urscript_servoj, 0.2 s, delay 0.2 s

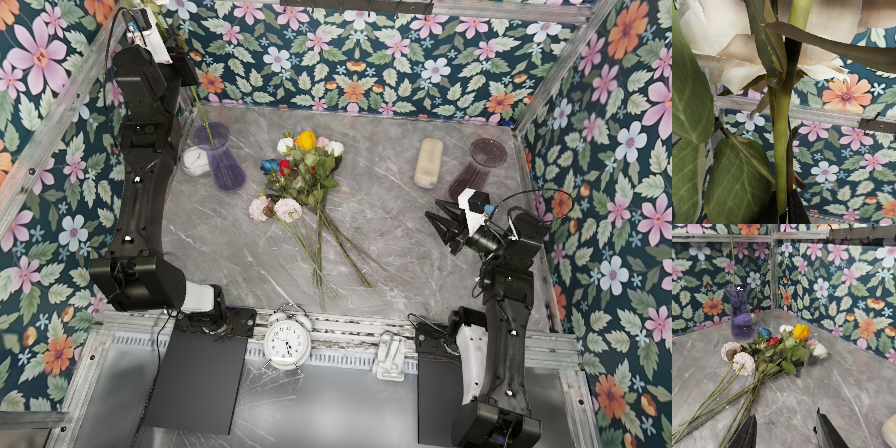R joints -12 32 28 -7 -64 -10, 219 -199 278, 61 78 -11, 79 -61 -1, 35. L joints 9 77 85 -6 0 -6, 438 367 478, 99 15 2, 14 -99 9, 7. Camera -183 -6 946, 46 3 -89, 8 -100 1
servoj([-0.2046, 0.5663, 0.4972, -0.1306, -1.1215, -0.1705]) # right
rq_move(159) # right
servoj([0.1629, 1.3493, 1.4792, -0.1058, 0.0042, -0.1011]) # left
rq_move(237) # left

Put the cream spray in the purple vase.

rq_move(162) # right
servoj([0.1760, 1.3354, 1.2420, 0.1165, 0.0165, -0.1044]) # left
rq_move(255) # left
